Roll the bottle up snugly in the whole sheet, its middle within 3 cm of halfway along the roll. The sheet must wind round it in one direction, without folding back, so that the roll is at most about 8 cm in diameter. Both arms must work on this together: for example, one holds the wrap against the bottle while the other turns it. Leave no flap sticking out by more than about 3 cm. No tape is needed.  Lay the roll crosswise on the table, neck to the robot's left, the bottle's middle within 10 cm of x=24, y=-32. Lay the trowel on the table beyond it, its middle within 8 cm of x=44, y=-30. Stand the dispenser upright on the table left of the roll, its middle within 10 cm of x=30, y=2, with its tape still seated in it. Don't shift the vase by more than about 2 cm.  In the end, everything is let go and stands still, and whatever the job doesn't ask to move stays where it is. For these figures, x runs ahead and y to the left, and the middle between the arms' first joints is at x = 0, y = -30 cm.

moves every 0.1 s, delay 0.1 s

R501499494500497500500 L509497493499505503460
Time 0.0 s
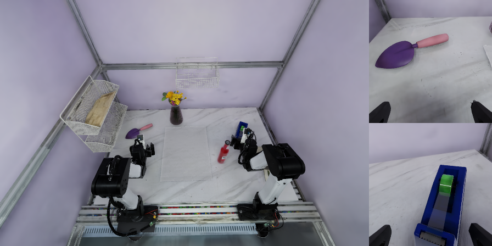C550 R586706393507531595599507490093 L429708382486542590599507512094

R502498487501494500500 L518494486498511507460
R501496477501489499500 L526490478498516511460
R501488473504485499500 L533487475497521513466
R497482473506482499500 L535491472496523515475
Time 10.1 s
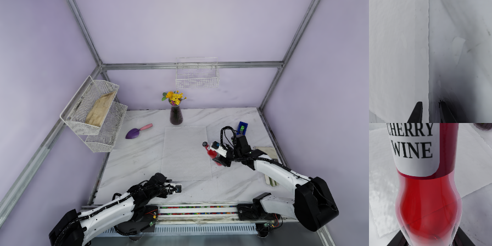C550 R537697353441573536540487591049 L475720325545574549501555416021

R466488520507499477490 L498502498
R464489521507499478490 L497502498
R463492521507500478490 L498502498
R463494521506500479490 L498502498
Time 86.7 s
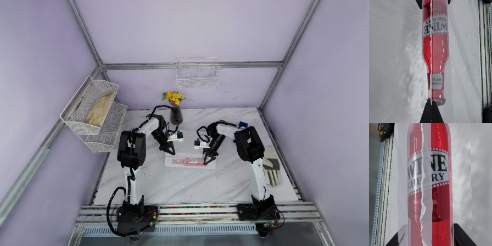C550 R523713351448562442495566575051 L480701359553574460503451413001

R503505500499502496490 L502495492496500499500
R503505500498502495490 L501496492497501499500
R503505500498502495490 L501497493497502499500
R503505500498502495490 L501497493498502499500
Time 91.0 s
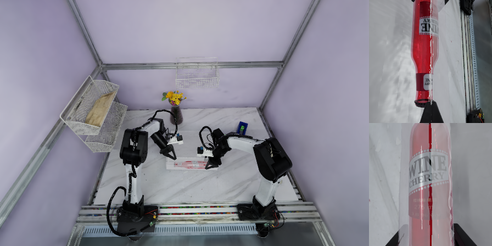C550 R526714348447582479499524597051 L481704352559562448502434424001

R498501501504497499490 L494508501503503505500
R498501501503498500490 L496506502503502504500
L497504503503501502500
L498503504503501502500
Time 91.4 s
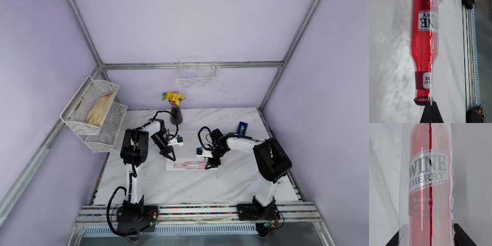C550 R525715348448583481498521598051 L480705351556563446502434425001

L499502504
L499502504
L500501504
L500501504
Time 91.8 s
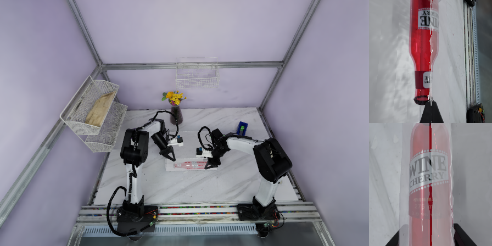C550 R525715348448584482497520598051 L480706351555564446502435424001

L500500504
R501500498 L500500504
R501500498 L500500504
R501499498 L500500504
R501500498 L500500503
R501500498 L500500503
R501500497 L500500503
R501500497 L500500503
R501499497 L500500503
R501499497 L500499503
R501500497 L500499503
R501499497 L500499502
R501500497 L500500502
R501500497
R501500497
R500500497
R500500497
R500499497
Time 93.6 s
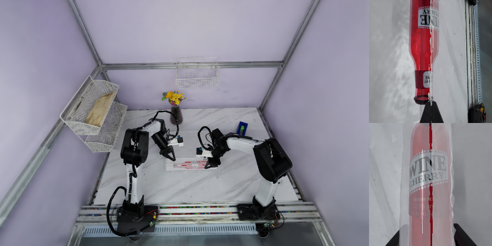C550 R525715349448584483497518598051 L480706352554565447502435424001

R500500497
R500499497 L500500501503499499540
R500499498 L500500502507499499540
R500499496498500500490 L502496502511498499540
R500499494497500500490 L504491503513498498540
R500498492493500500490 L506488504516497498540
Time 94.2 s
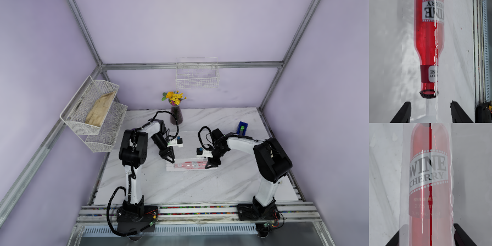C550 R525715349448584482496518598051 L478707352551571452502443418056

R501497489488500499490 L507489503517497498520
R501496488483501499490 L508491500518497498500
R501495487479501499490 L509493500519497497500
R501494487477501499490 L509495499519497497500
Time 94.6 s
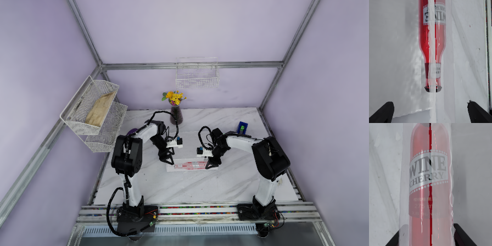C550 R526715348449583476496525597051 L478704352550580468502462408086

R501493485475501499490 L510496500519497497500
R501492485474501499490 L510497500520498497500
R502492484473501499490 L510497501520498496500
R502492485473501499490 L510497501520498496500
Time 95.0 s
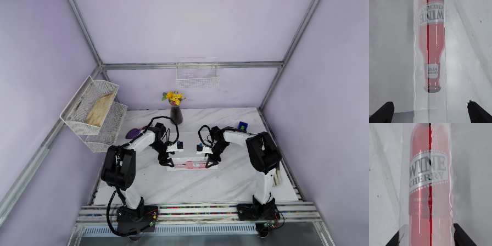C550 R526715349449578463497541591051 L479703350549586486501483402086

R502492485472501499490 L510497502521498496500
R501493486474501499490 L510497501521498496500
R501494487476501499490 L510497500521498496500
R500496488480501499490 L510498500522498495500
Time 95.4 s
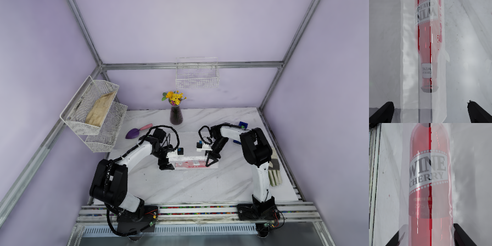C550 R527715350449570450498557582051 L479703348548588504500504400086

R500497490483501499490 L510500500522498495500
R500498491486501499490 L509502500521498495500
R499499492489501499490 L509501501520499495500
R499499491491501499490 L509501503516499495500
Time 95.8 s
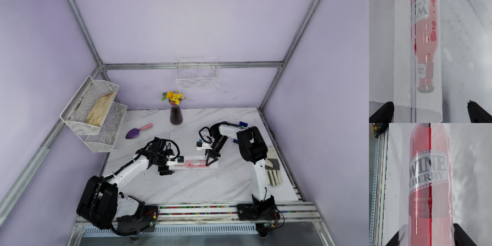C550 R527715350448565444498565576051 L479704344548585522499526403086

R499500492493500499490 L509501503513499494500
R499500492493500499490 L509501504509499494500
R499500492493500499490 L509502502506500494500
R499500492493500499490 L509501501503500494500
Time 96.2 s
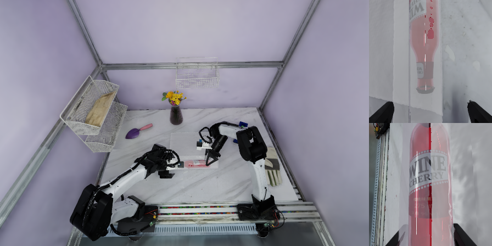C550 R527715350448564443499566575051 L479707344548582533499538407086

R499500492494500499490 L509503499501500495500
R499499492494500499490 L508501498500500495500
R499499494496500499490 L508500499500501494500
R500499495 L508498499500500494500
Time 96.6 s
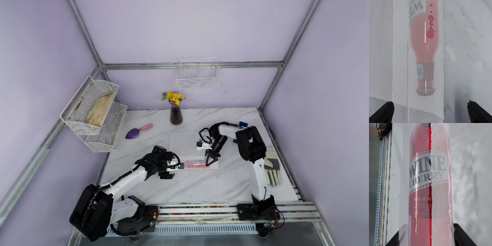C550 R527715350448562441499568573051 L479708344547581534499540408086

R501499498 L508498499500501494500
R501500498 L508498499499501494500
L508498499499501494500
L508499498499501495500
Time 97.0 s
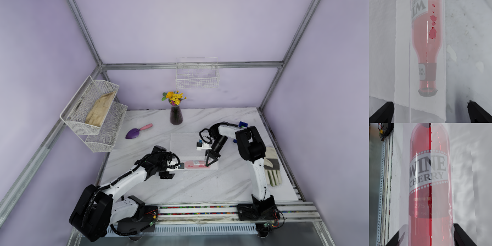C550 R527715349447561441499569572051 L480708344548580535499541409086

L506499498498501496500
L504499498499500497500
L503500499
hold
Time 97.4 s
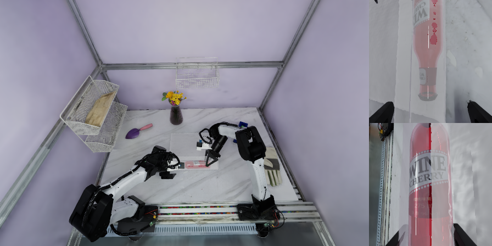C550 R527715349447561441499569572051 L481707344551579535501540408086

hold
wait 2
L500502502499501500500
L501504505498502500500
L501508508496501500500
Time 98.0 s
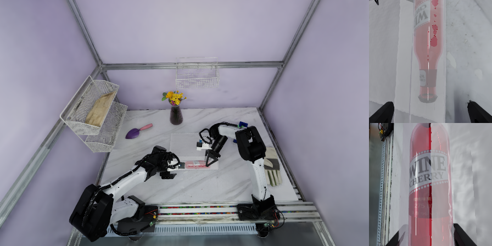C550 R527715349447561440499570572051 L482708344552578534501539408086

L501508511496501500500
L500505515497500499500
L501502516498501499500
L501499513
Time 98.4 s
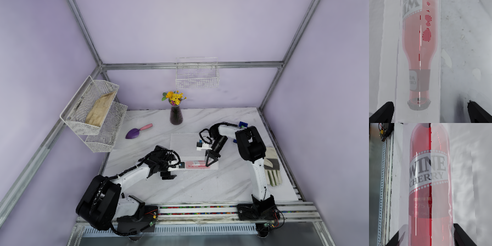C550 R527715349447561440500570571051 L482713344551582527501531405086

L500500510500501499500
L498504507499500500500
L497506506
L496509505497499502500
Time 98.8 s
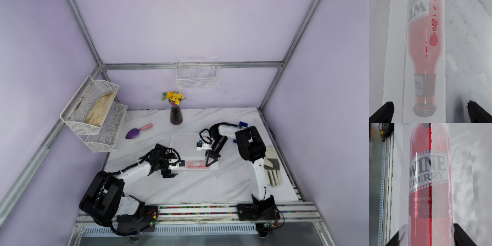C550 R527715349447560440500570571051 L483713346554580526500530405086

L494512503495499503500
L492514502495498504500
L489516500495498505500
L488516498495498506500
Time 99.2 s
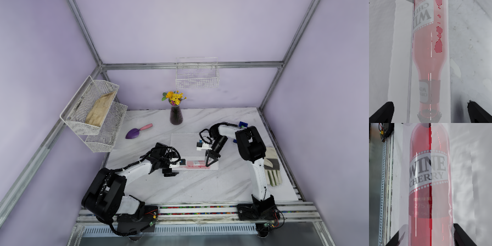C550 R527715349447560440500571571051 L485712347557578525500530405086

L487517497495497507500
L487517497495497507500
L486516497495497507500
L486517496495497508500
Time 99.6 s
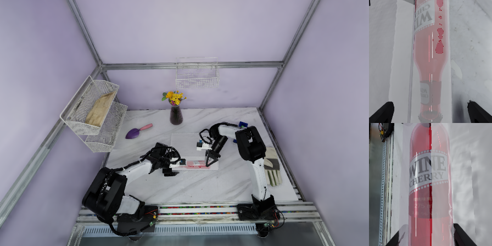C550 R527715349447560440501571571051 L485712348558578525500531405086

L486517496495497508500
L486516496495497508500
L487516495495497507500
L487516495494497507500
L487516495494497507500
L487516495494497507500
L487516495494497507500
L487516495494497507500
R500500500500500500490 L500500500500500500500
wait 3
L491498498502497505508
L485496497503496508508
L484496496504495508500
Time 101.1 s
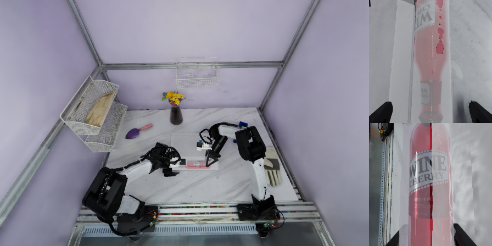C550 R527715348448561440500570571051 L485712348557578526500532405091

L487497501506496506500
L493498506508498504500
L497500509508499502500
L499500510508500501500
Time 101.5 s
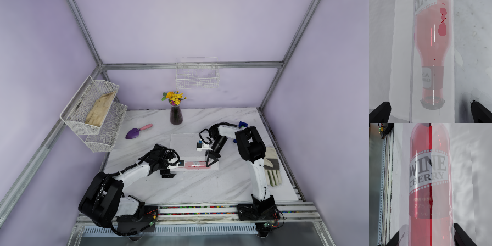C550 R527715348449561440499570571051 L481713347551580531502535406093

L500502509507501500500
L501503509505501500500
L502504508505501500500
L502502507504502500500
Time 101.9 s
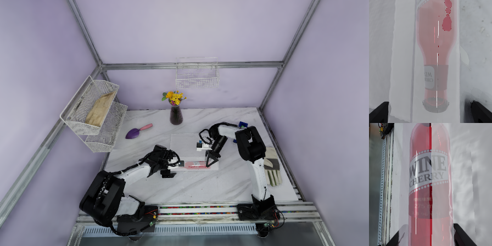C550 R527715348449561440499570571051 L481715349550580533502537407093

L501500506504502500500
L501498504504502500500
L501496504504502500500
L501496504503501500500
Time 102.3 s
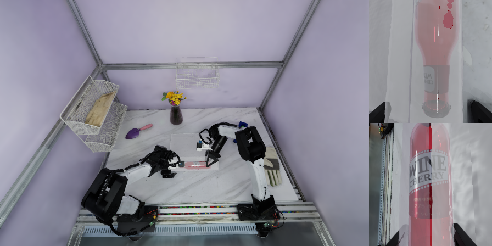C550 R527715348449561440499570571051 L481716349550580534502538408093

L501495504503501500500
L501495504503501500500
L501495504503501500500
L502496504503501499500
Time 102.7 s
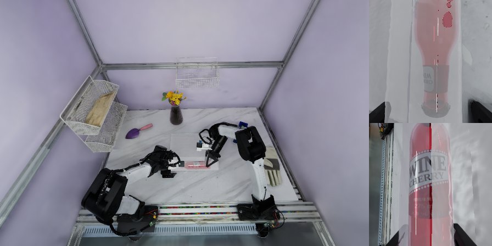C550 R527715348449561440500570571051 L481716349550580534501539408093

L502496503
L501496503
L501497501
L501498501
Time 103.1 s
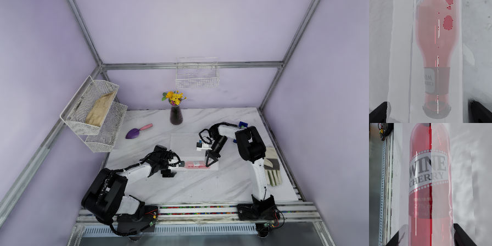C550 R527715348448561440500570571051 L481716350550579535500540408093

L501498501
L500498500
hold
hold
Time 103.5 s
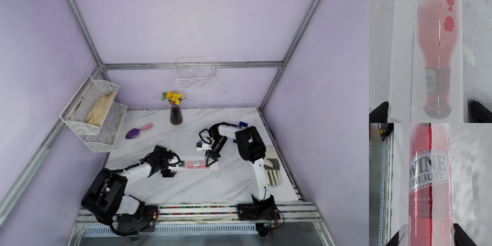C550 R527715348448561440500570571051 L481716350551578536500541409093

hold
hold
hold
L500502497496501500460
L500504494493501500460
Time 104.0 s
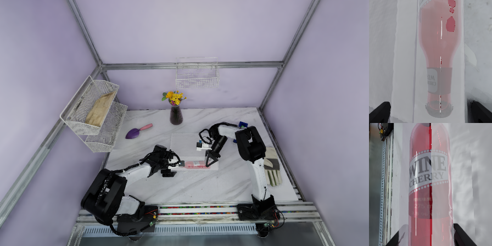C550 R527715348448561440500571571051 L481715351551578536501542409086

L500506491489501500464
R500504501 L500508493489501502470
R501504501498502499490 L501503502493502502487
R501504500 L501503502491501502489
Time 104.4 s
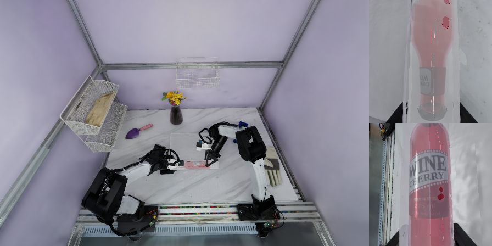C550 R527714348448561440499570572051 L481716349552580529501533406053

R501504499 L501504500491500501489
R501504499 L501504498491499500490
R501504499 L501504496492498500490
R502503500 L502504496492498500490
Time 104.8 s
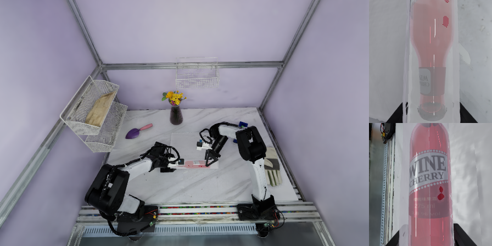C550 R527714349446560440501571570051 L481716350551582526499531405053

R502503500 L501505496493498500490
R502503500 L501505495493498500490
R501503500 L501504495494497499490
R501503500502498499490 L501504495494497499490
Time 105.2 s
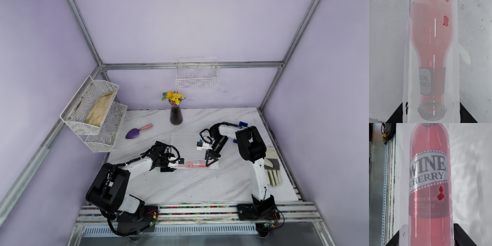C550 R527714348446559440501572570051 L481716350551582524498530404053

R501503500502498499490 L501504495494497499490
R501503500502498499490 L501504495495497499490
R501503500502498500490 L500503495495497499490
R500503500502498500490 L500503495496497499490
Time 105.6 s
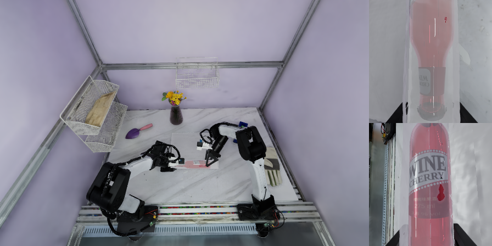C550 R527714348446559440502572569051 L481716350551583523498528404053

R500502500 L500503495496497499490
R500502501502498500490 L501503496497497499490
R500502501502498500490 L500503497497497499490
R500502501502498500490 L500503497497497499490
